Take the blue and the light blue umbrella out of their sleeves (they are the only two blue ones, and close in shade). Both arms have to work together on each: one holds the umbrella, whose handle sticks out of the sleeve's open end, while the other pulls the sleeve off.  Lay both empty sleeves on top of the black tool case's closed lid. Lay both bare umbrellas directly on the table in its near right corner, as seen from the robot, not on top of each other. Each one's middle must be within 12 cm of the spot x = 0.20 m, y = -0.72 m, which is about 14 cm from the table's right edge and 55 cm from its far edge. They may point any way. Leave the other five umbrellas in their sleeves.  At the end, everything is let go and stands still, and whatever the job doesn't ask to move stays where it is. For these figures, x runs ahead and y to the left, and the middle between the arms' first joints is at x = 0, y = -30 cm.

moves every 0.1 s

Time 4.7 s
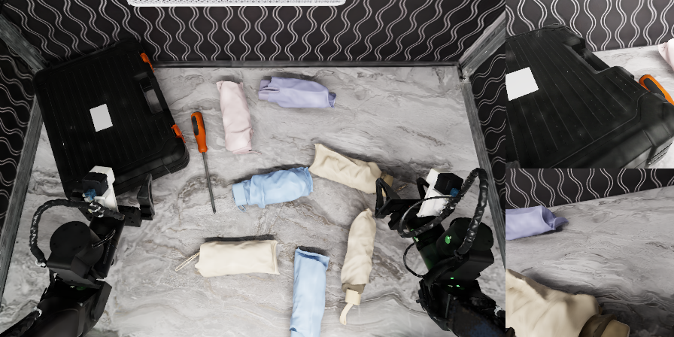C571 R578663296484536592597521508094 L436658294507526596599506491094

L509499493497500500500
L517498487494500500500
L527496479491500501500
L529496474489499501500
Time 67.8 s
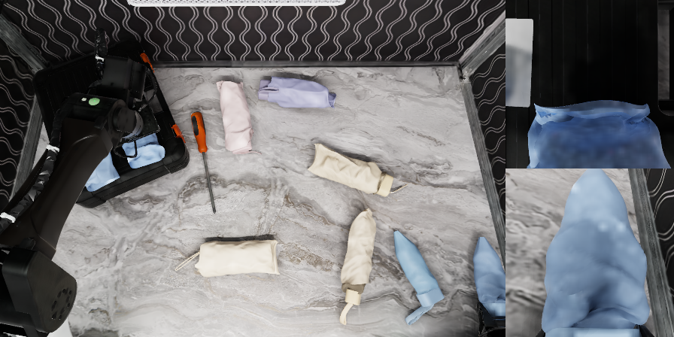C571 R628683235514562577597476501052 L434664324476589538590505544055

R469505506507498515490 L505503510503502497490
R468505506507498515490 L505503510502502497490
R467505506507498516490 L504504509502502497490
R467505505507498516490 L504504509502502497490
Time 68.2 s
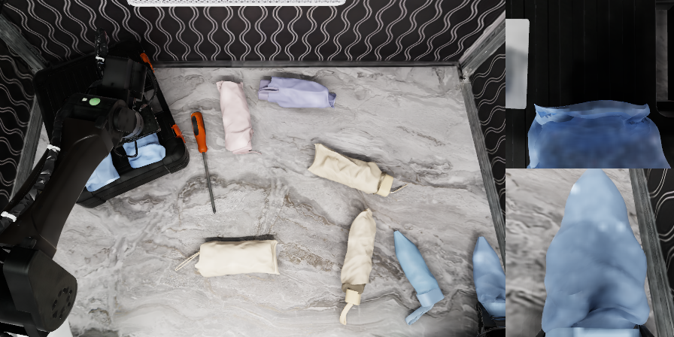C571 R627684235513561578597478501052 L435665324477589538590505543055

R470504505506498515490 L504502508502501498490
R477502504505498512490 L503499507
R485500503504499508490 L502497505
R490500502502499505490 L502497504
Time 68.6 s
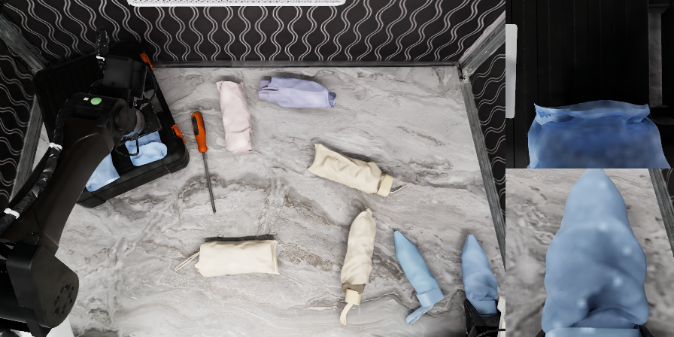C571 R621684236506558581599487502052 L435666326479589540590503543055

R494500501 L501498502
R497500500 L501498501
hold
hold
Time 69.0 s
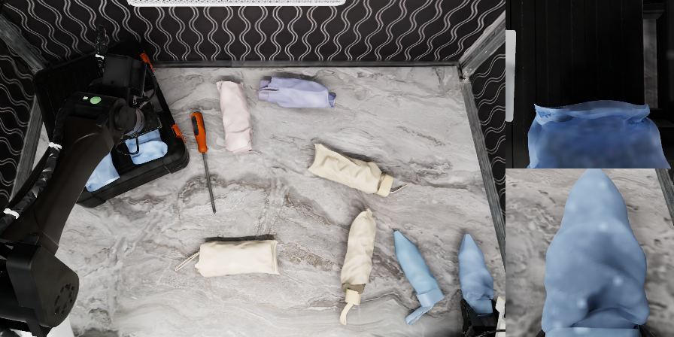C571 R620684236504558581599490502052 L435665327479589541590502543055

hold
R502500499
R502500499
R502500499
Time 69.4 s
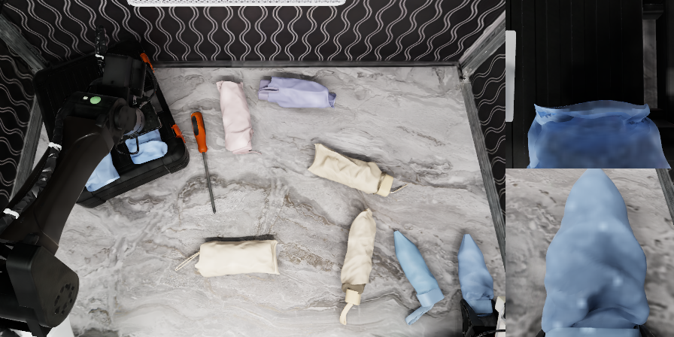C571 R620684236504558581599489502052 L435665327479589541590502543055

hold
hold
hold
hold
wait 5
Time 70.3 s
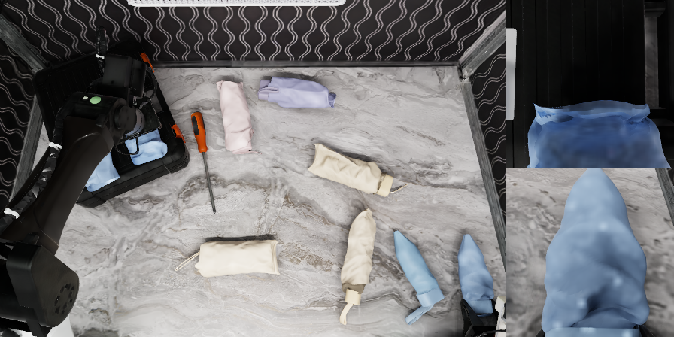C571 R620684236504558581599489503052 L435665326479589540590502543055

R501500500500500500525 L499500500500500500530
R501500500500500500525 L499500500501500500530
R501500500500500500522 L500500500501500500525
R500502499
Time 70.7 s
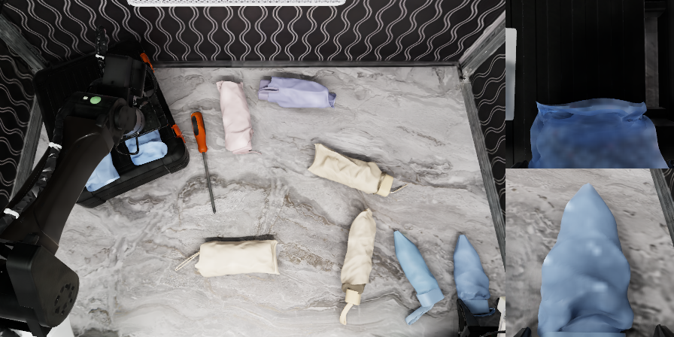C571 R620683237504557582599488503075 L435665326479589540590502543084

R499503499
R499503498
R499503498
R499503499
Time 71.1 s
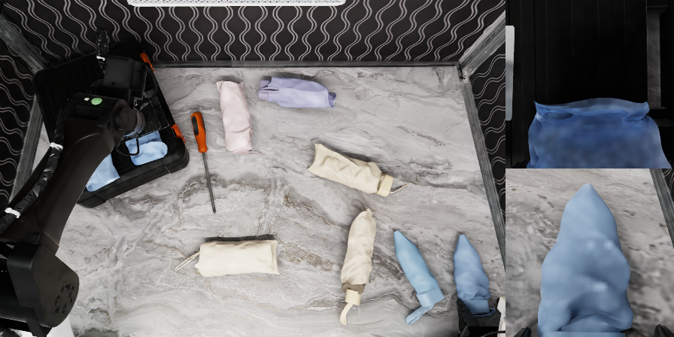C571 R620683237505557582599488503075 L435666326479589540590502543084

R499503499 L500497500
R499496498 L500491499
R499489497 L501485497503500501500
R499474495 L503474493505500502500
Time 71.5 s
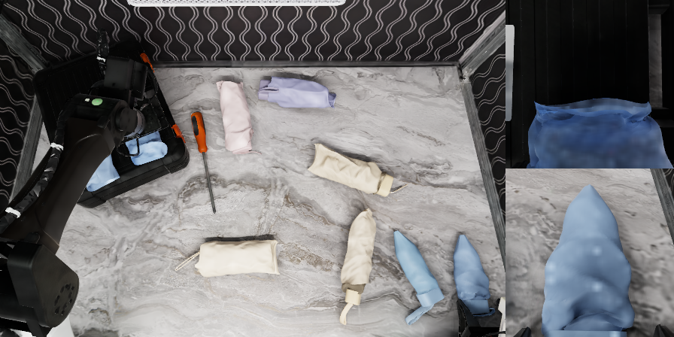C571 R620681236504557582599489502075 L435666325478589540590503543084

R500463493 L504463490507500503500
R497455492 L506453490510500503500
R491452492499500504500 L507448490511500503500
R487450492499499506500 L506451489511500503500
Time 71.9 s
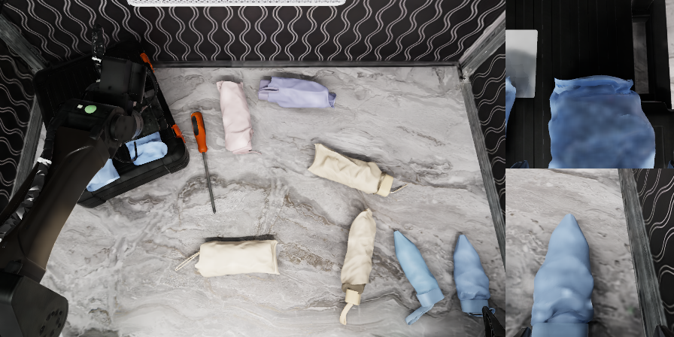C571 R624666234509557581598483501075 L437656322476585546591503541084

R485447492500499507500 L504455489510499503500
R485455493500499507500 L503464490508499503500
R483464495500499507500 L502470493507498503500
R483480498500498507500 L500479495504498502500
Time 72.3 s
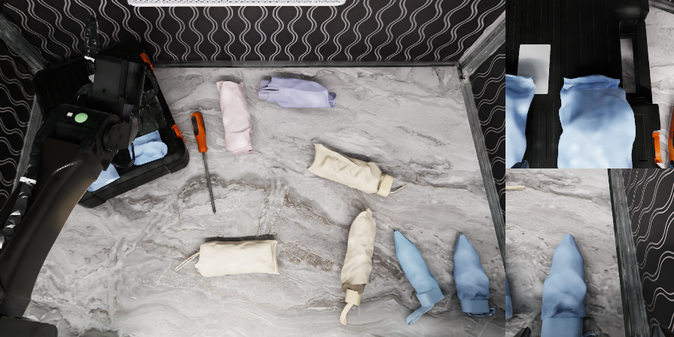C571 R623652231508558581599485501075 L439646320473581553591503541084

R486491500500498506500 L499487496503498501500
R490497501500499504500 L498490497
R494498500 L499491497
R496498500 L499490497
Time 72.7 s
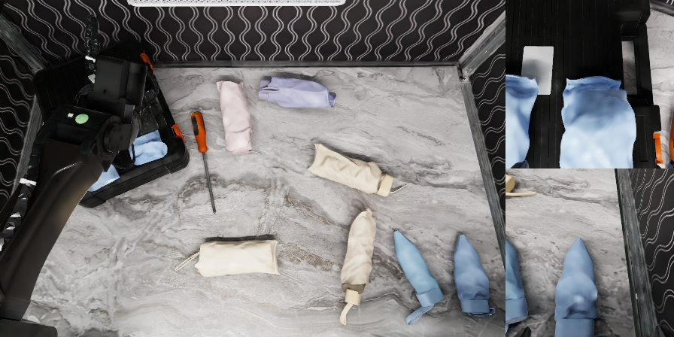C571 R620651231505558581599488502075 L439646320472580553591504542084

R497498500 L499490497
R498498500 L500491497
L500494498
L500498498
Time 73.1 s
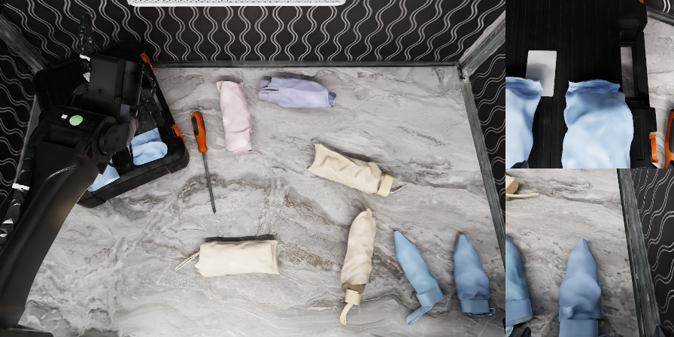C571 R620651231505558581599489502075 L438643319472579555590502543084

L500502499
L500502499
L500502499
hold
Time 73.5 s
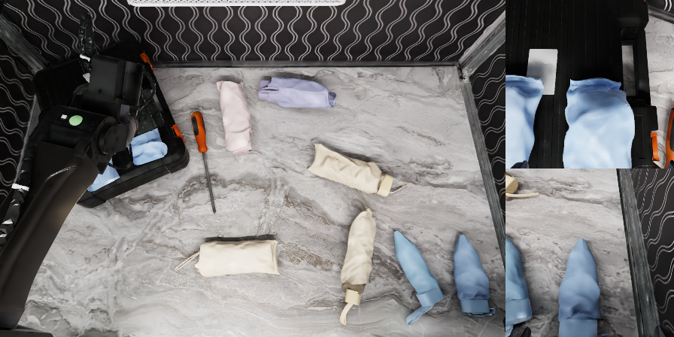C571 R620650231505558581599489502075 L438643319472579554590503543084

hold
hold
hold
hold
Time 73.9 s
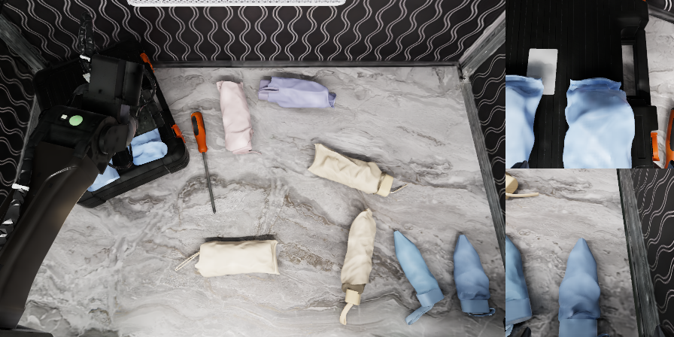C571 R620651231505558581599489502075 L438643319472579554590503543084

hold
hold
hold
hold
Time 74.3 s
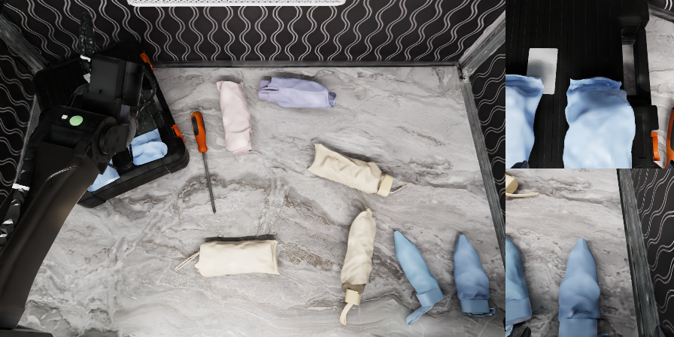C571 R620651231505558581599489502075 L438643319472579554590503543084

hold
hold
hold
hold
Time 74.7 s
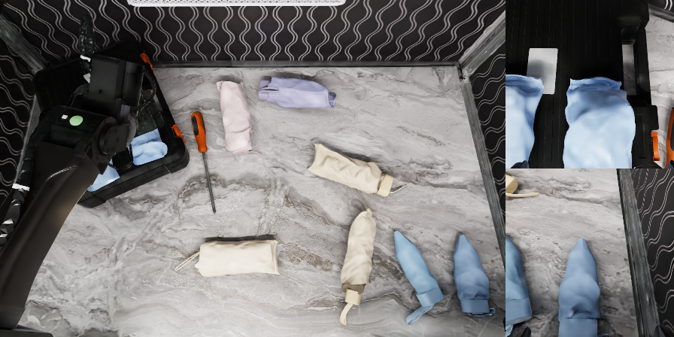C571 R620651231505558581599489502075 L438643319472579554590503543084

done
